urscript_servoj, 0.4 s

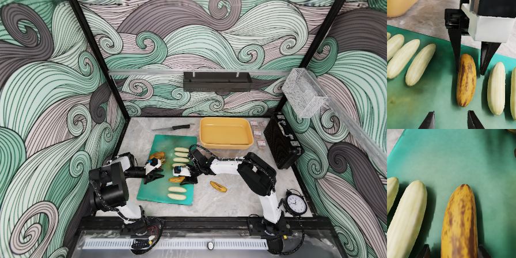R joints 51 121 71 -7 -35 -36, 225 127 29, -15 72 -68, 99 16 -4, 42. L joints 20 93 43 -53 59 100, 239 234 84, 18 -85 -50, -97 -24 5, 30. Camera -134 62 892, 65 0 -76, 0 -100 0
servoj([0.8957, 2.1039, 1.2382, -0.1144, -0.6034, -0.6249]) # right
rq_move(141) # right
servoj([0.3434, 1.6166, 0.7556, -0.9233, 1.0347, 1.7491]) # left
rq_move(174) # left

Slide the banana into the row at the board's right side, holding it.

servoj([0.8849, 2.1056, 1.2265, -0.0689, -0.6066, -0.6246]) # right
rq_move(140) # right
servoj([0.2974, 1.5861, 0.6758, -0.8138, 1.0473, 1.7306]) # left
rq_move(172) # left
